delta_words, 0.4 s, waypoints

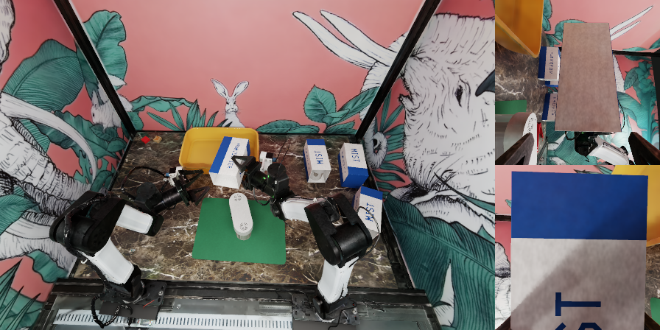R -39 682 514, -77 8 64, 9 100 -1, 79. L -160 699 458, 86 -5 51, -8 -100 4, 95. Camera 878, 0 80 60, 100 0 0

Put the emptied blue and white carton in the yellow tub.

R right 0 close 4 L right 1 up 5 away 3 tipaway 1
